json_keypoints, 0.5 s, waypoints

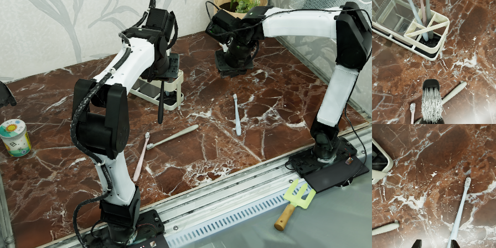R 294 -139 163, 41 -1 -91, -21 -98 -8, 25. L 293 65 231, 48 -31 -82, -53 -85 1, 7. Camera -590 402 968, 65 -30 -70, -42 -91 0
{"right": {"points": [244.3, -137.7, 272.0, 298.2, -117.2, 164.4, 289.0, -160.7, 160.8]}, "left": {"points": [235.3, 101.8, 329.1, 286.1, 53.8, 230.7, 300.2, 76.5, 230.5]}}

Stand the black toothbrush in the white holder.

{"right": {"points": [243.0, -158.3, 278.0, 279.2, -142.6, 162.0, 263.0, -189.5, 161.2]}, "left": {"points": [237.5, 96.8, 357.6, 302.1, 43.7, 271.0, 312.9, 60.6, 270.9]}}
